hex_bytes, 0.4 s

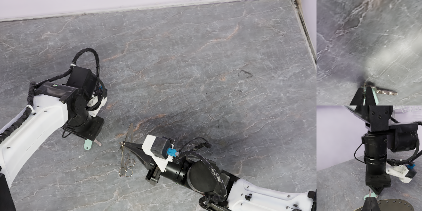R -67 569 96, -91 1 41, 41 13 90, 2. L -207 714 166, -3 100 -6, 92 0 -40, 2. Camera 741, 0 94 33, 100 0 0

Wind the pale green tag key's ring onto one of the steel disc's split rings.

800800800800800800FFF7FC7FB81F800800800FFF
